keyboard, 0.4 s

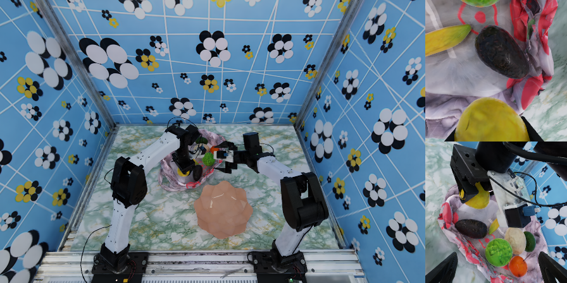R 19 726 503, -87 42 27, 3 -49 87, 92. L -130 792 482, -1 100 -2, 58 -1 -81, 56. Camera 888, 0 77 64, 100 0 0

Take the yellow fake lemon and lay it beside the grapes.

R> a4 r1 s2 j1 L> r9 x42
